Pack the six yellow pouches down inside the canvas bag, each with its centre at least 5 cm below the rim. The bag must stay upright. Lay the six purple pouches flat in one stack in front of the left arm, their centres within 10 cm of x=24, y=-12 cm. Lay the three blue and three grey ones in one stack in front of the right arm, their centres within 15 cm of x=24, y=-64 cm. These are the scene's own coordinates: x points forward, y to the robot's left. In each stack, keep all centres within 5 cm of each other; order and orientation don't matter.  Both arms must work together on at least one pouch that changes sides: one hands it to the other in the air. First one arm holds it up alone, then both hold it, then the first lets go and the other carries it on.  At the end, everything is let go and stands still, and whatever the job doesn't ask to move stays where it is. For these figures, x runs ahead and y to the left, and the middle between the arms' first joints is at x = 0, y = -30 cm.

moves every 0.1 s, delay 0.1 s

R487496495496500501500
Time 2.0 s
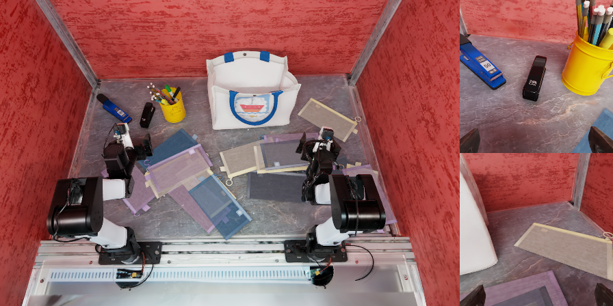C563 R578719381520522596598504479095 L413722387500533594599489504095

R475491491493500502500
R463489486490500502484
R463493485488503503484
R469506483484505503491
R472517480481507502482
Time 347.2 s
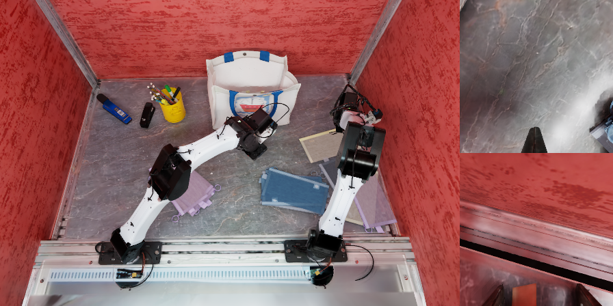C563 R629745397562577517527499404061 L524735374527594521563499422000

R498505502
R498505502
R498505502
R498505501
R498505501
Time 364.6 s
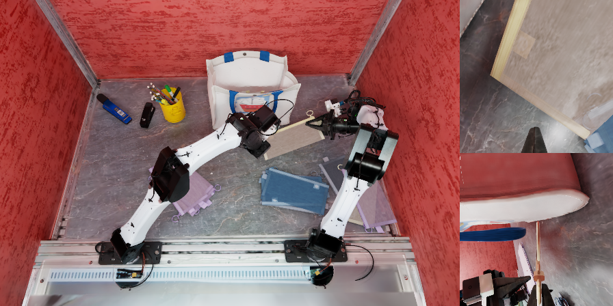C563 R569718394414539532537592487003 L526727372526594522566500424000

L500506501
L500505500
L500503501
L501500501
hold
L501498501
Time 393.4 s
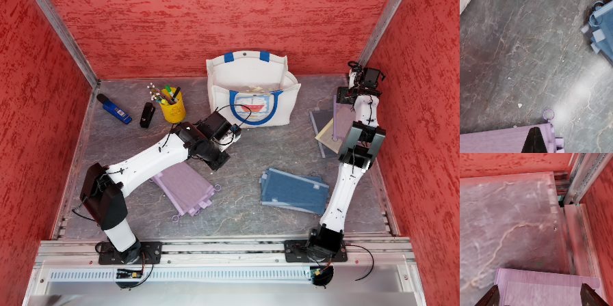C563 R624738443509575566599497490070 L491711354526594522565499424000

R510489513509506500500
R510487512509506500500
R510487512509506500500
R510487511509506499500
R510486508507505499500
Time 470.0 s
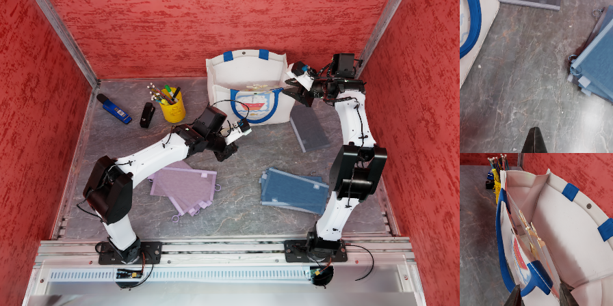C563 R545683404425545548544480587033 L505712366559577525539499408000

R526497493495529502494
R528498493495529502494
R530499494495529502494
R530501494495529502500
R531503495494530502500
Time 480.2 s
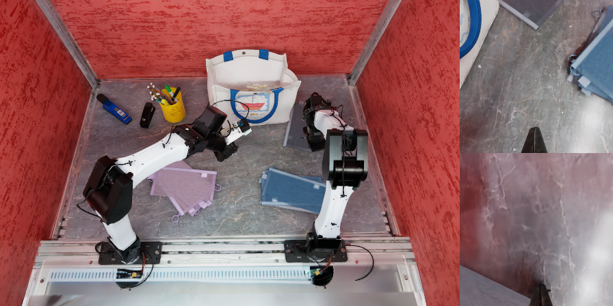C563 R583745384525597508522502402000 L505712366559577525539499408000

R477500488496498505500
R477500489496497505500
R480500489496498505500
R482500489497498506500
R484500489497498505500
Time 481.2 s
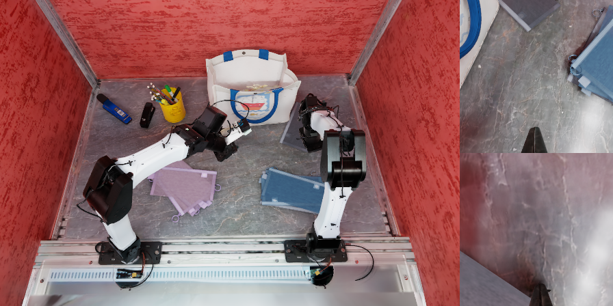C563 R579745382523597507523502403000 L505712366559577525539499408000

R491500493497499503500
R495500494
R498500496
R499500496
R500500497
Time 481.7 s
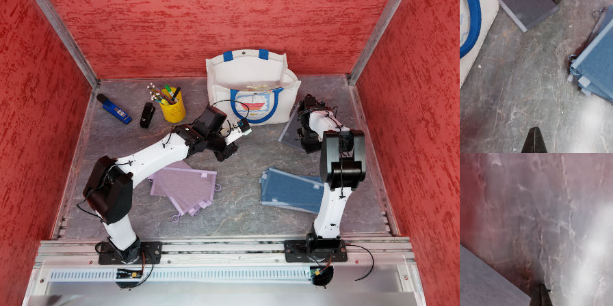C563 R577745381520598506524501403000 L505712366559577525539499408000

R500500498
hold
hold
hold
hold
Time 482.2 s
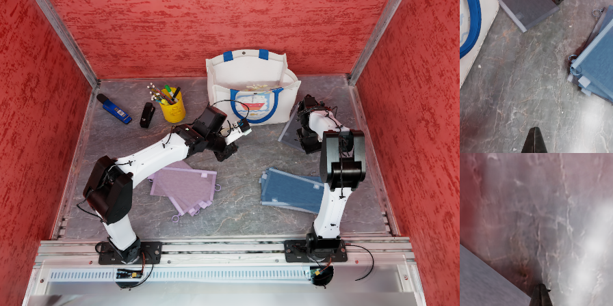C563 R576745381519598505524500403000 L505712366559577525539499408000

R507496501 L505496503504503502500
R512492502 L510492507509506503500
R513477502 L517498512514509506514
R513463504 L521508516518511508507
R513460510503500499500 L518513512515510507500
R514458521508495498500 L521516513518510507500
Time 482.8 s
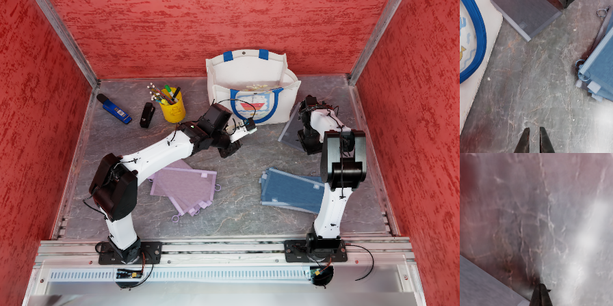C563 R577741378517598498523494403000 L510714370557577529531512406004

R515461527510490497500 L525513515521511507505
R518465537511484496500 L533512517525513507511
R522467548513479495500 L537514516527514507510
R523473557514476493500 L537512516528514507510
R522484560513475492500 L537510516528514507506
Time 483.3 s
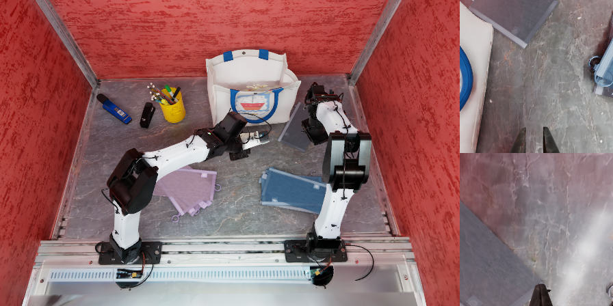C563 R580731386518598509539501408000 L520723373554575537513536408018

R520496561512474491500 L539506517528513506509
R520500563512474490500 L540505516528513506507
R520499566514474489500 L540505514528513506510
R519496570516475488500 L540506512528513507506
R518496571517475487500 L540505511528513507509
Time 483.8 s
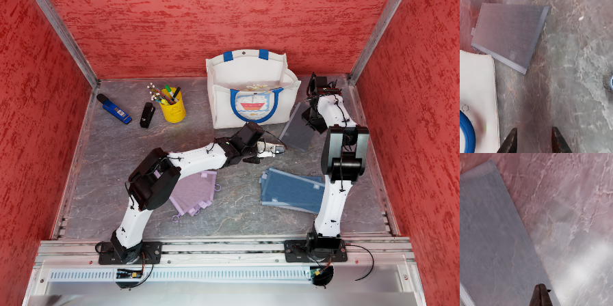C563 R583735402518596519566502425000 L533730376555569548491562422033

R518497570517476486500 L539504510527513507506
R517494556515482488500 L528499509521509504500
R515492553514484488500 L526498508519508503500
R514490551514486488500 L524497507518508503500
R514489553515487488500 L526498507517508503500
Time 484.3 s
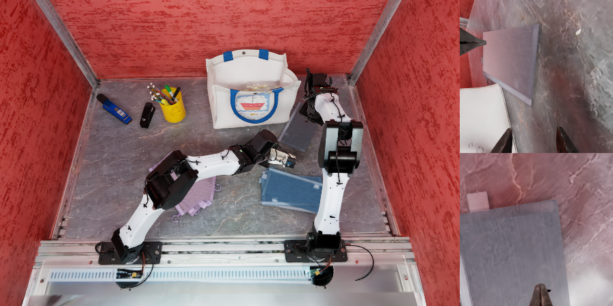C563 R584739415519593530582501443000 L544733379557561555476577440038

R513490546514489490500 L522500503514506502500
R513488536512493492500 L519500501512505502500
R512485530511496493500 L517499501511505502500
R511483528511498494500 L517498502511504501500
R511483527511499494500 L516499502510504501500
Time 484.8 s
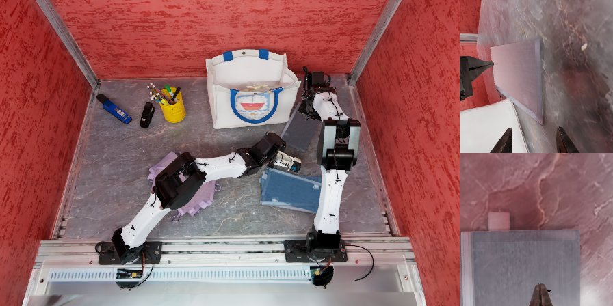C563 R584741420520592534587499451000 L550734379559556558468582453038

R512485526511500495500 L515500501509504500500
R513485526511500495500 L514501501508503501500
R510486523510500496500 L514501501508503500500
R508490517508500497500 L512499501507502500500
R506495510505501498500 L510499500505502499500
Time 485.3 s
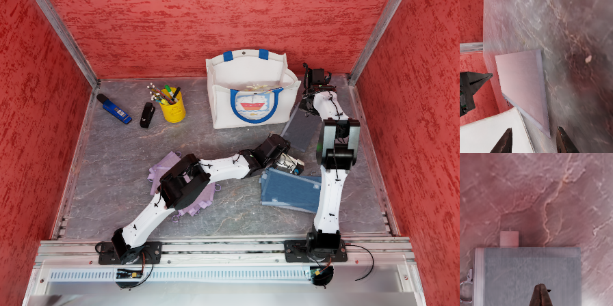C563 R586738425523588541588500452000 L554736380560554559464584460038

R505499504 L507498499504501499500
R503501501 L506497500503500498500
L506498500503500498500
R500501498 L506498499503500498500
R499501498 L505499499
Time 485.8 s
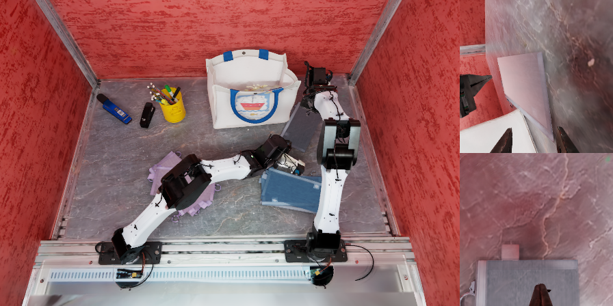C563 R587737427524587544587500451000 L554735380561552560464585463038

R499501498 L503500499
R499502498
R499501498
R499501498
R499501498
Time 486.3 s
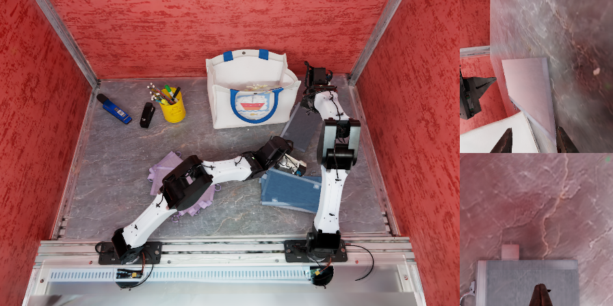C563 R587737427524587544587500451000 L556735379562550561465587464038

R499501498 L499502500
R499501498 L499502500
R499501498
R499501498
R499501498
R507507504 L498501502
R512512509499501501500 L498502504499501501500
R515514512499502501500 L498502504
R512513510 L502503505
R505508506 L505504508
R500502505 L506505509
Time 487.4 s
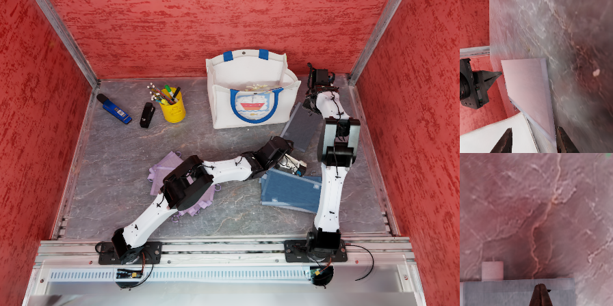C563 R592743428525588541586499448000 L557735380562550561465587465038

R498500506 L504506508
R498500506 L501506504
R498501506 L500504502
R498501506 L499502501
R498501506
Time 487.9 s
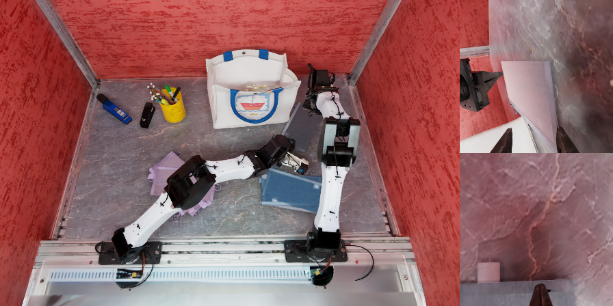C563 R592743428525588540586499448000 L558737382561550561465587465038

R498504505
R498506505 L499501500
R497509503 L498501501
R497512501 L499501500
R497511500
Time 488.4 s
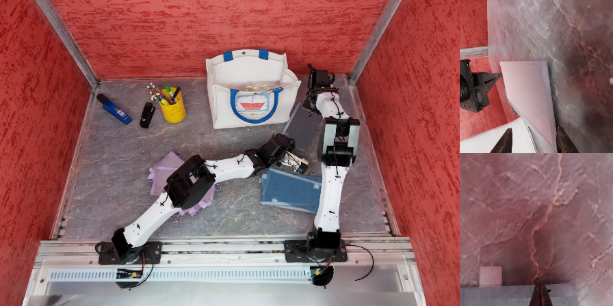C563 R592744430525587543586500449000 L558737383561551560464586464038

R497511498
R497511496
R497511496
R497511495
R497510495497499500500
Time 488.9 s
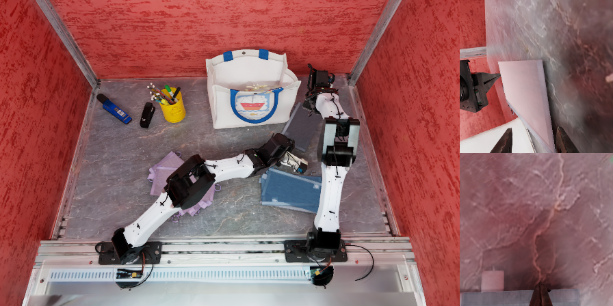C563 R592744431525586544586501449000 L558737382561552560464586464038

R497510495497499500500
R497510494497499501500
R499510494496500501500
R499509493496500501500
R498509493496499501500
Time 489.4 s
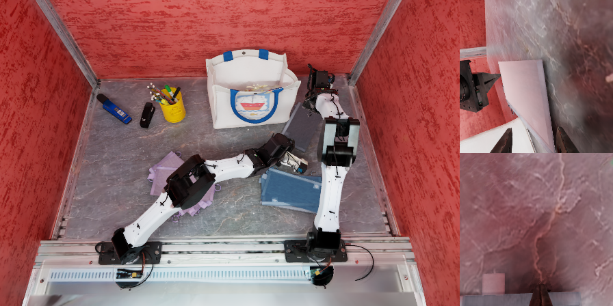C563 R592744431526585545586502449000 L558737382561552560464586464038

R498509493496499500500
R499509493496500500500
R499511492496500500500
R499514492496500500500
R499514493497500500500
R499514493497500500500
R500514492496500501500
R500514492496500501500
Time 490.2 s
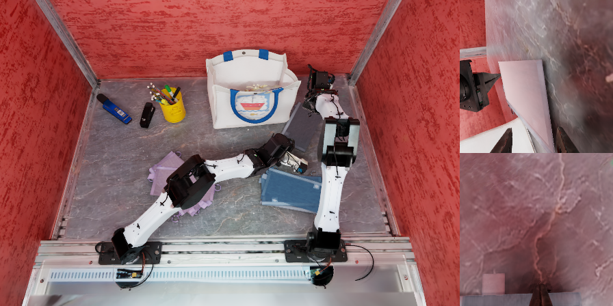C563 R592744431526585546586502449000 L558737382561552560464586464038

R499514492496500501500
R499514493496500500500
R499514492496500500500
R499514492496500500500
R500514492496500500500
R500514492495500500500
R500514492495500501500
R499514492495500501500
R499514492495500501500
R499513492495500500500
R499513492495500500500 L502511498500498499500
R499514492495500500500 L504523496500496499500
R499514492495500500500 L504523501500496499500
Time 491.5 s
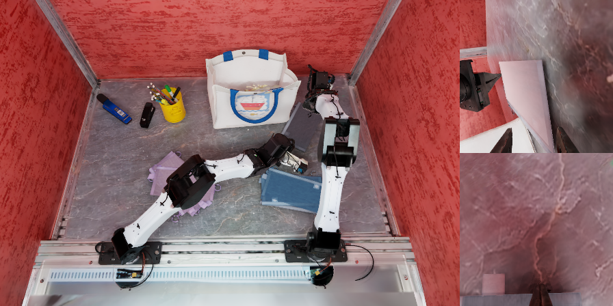C563 R592744431526585547586502449000 L558737383562550561465587464038

R500514492495500501500 L503522504499496500500
R500514492495500501500 L504514507
R500514492495500501500 L504510509
R499514492495500500500 L505510509498499502500
R499513492495500500500 L505513508497499503500
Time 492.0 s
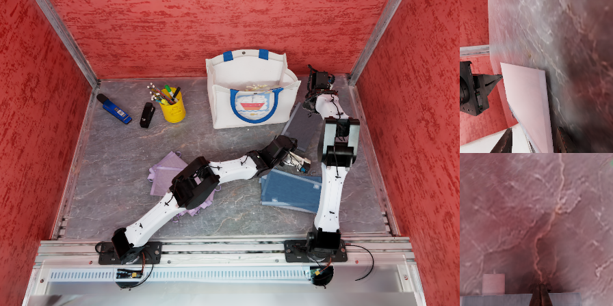C563 R592744431526585547586502449000 L562739385562548563468588465038

R499514492495500500500 L508514511497499503500
R499515491494500501500 L510511517498499502500
R498515490494499501500 L506505516
R497515489493499502500 L499502512
R496515488493499502500 L492505509499498502478
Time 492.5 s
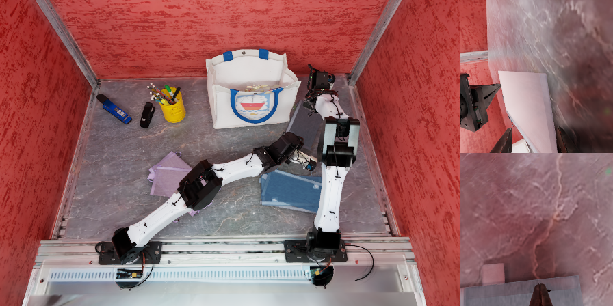C563 R593744432528583548586502448000 L568740387562550561465586464039

R496515488493499502500 L491508508499498501478
R496514488493499502500 L492508506500498500471
R496515488493499502500 L493507504501498499482
R496505487493499502500 L494503505502497498500
R497494488493499502500 L495497505502497498500
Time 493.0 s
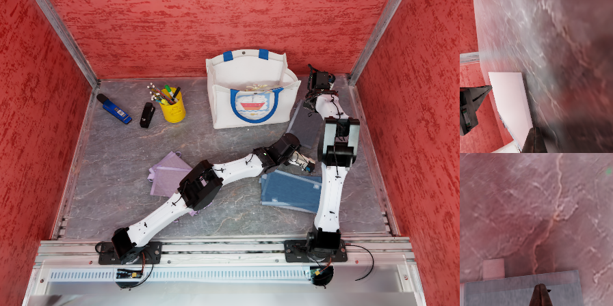C563 R593744432528583548586502448000 L566744386561553560463585462000

R497480489494500502500 L496484505502498497500
R498467492495500502500 L496473505503498496500
R501454500 L499453508505498494500
R504442510503500499500 L502432511508498492500
R505443519509500498500 L503426512508498491500
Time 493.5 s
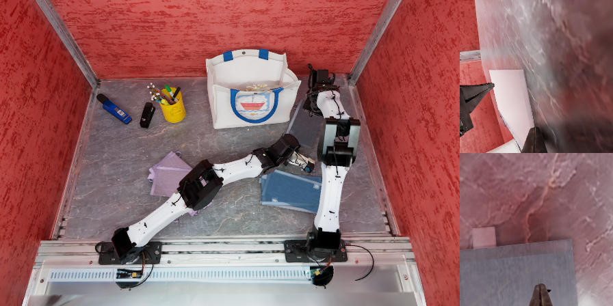C563 R590744424522592531586496450000 L566742387561551561465586464000

R506444524514500497500 L502428512508498492500
R507447527517501496500 L499439510506499494500
R508448531519501496500 L496454508504499496500
R509447534521501495500 L494465506502499498500
R509446536522501495500 L495470505
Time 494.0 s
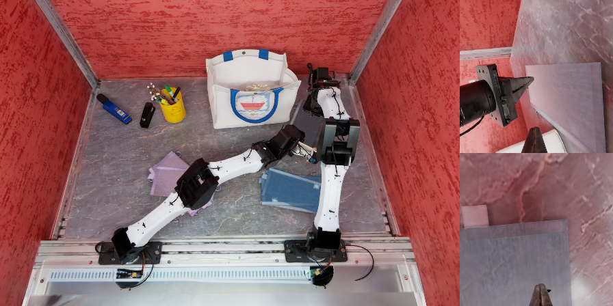C563 R590743421521594526587494450000 L568727390564542565472591469000

R509448535521501495500 L496468504502499499500
R509452531519501496500 L496465504503499498500
R507459525516501496500 L496468504503499498500
R506470517512501497500 L495471504502499498500
R504483511508500498500 L495471503502499498500
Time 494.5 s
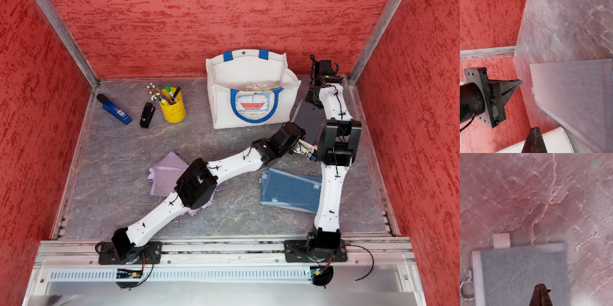C563 R591731429524589539586499449000 L568724390564541565472591470000

R502496506503500499500 L495471503502499498500
R501505502 L495471503502499498500
R499508499 L495471503502499498500
R499508499 L495471503502499498500
R499508499 L495471503502499498500
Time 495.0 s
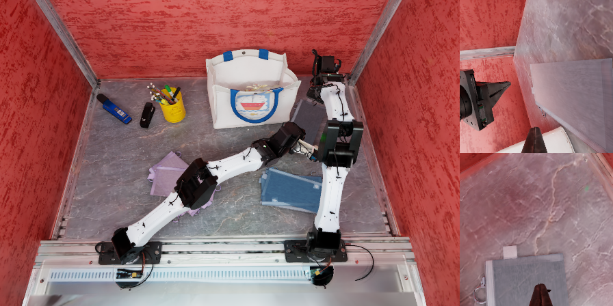C563 R592728431525587543586500449000 L568724390564541565472591470000

R499508499 L496474503502499497500
R499508499 L497483502
R499508499 L499497501
R499509498 L500510500
R499509498 L501515499
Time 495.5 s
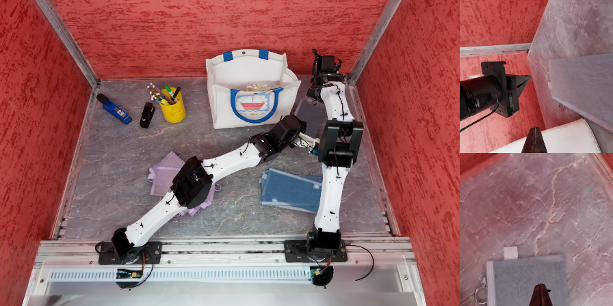C563 R592728431525586544586500449000 L567713391565536567476593473000

R499508498 L501515499
R499506498 L500514499
R499503498 L500514499
L501514499
L501511500
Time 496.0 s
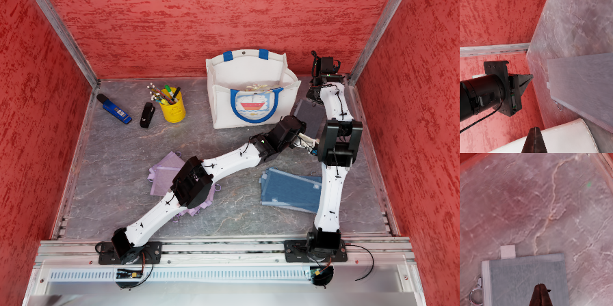C563 R592730431525587542586500449000 L567714391565537566475593472000

L501509500
L501509500
L501508500
L501507500
L501503500
